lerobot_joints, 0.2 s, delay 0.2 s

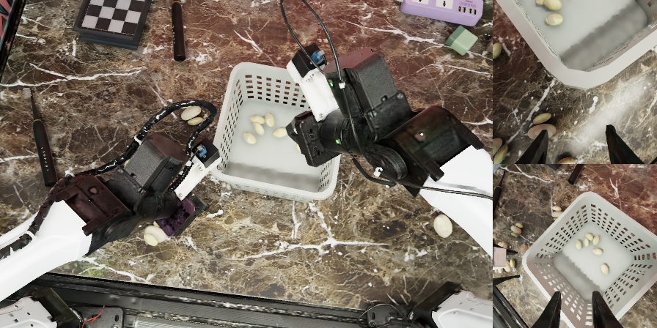R joints 35 76 68 -45 -7 8, 280 -87 214, 41 44 -80, 52 -83 -20, 29. L joints -42 73 42 -30 3 4, 209 91 90, 30 -37 -88, -75 -66 2, 54. Camera -10 -7 883, 33 0 -94, -1 -100 -1
{"right_j1.pos": 34.8, "right_j2.pos": 76.2, "right_j3.pos": 68.4, "right_j4.pos": -45.4, "right_j5.pos": -7.5, "right_j6.pos": 8.2, "right_grip.pos": 30, "left_j1.pos": -42.0, "left_j2.pos": 73.0, "left_j3.pos": 42.0, "left_j4.pos": -30.5, "left_j5.pos": 3.0, "left_j6.pos": 3.7, "left_grip.pos": 56}

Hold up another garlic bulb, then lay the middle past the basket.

{"right_j1.pos": 34.8, "right_j2.pos": 76.2, "right_j3.pos": 68.4, "right_j4.pos": -45.4, "right_j5.pos": -7.5, "right_j6.pos": 8.2, "right_grip.pos": 30, "left_j1.pos": -32.3, "left_j2.pos": 70.4, "left_j3.pos": 39.1, "left_j4.pos": -33.5, "left_j5.pos": 5.4, "left_j6.pos": 10.3, "left_grip.pos": 56}
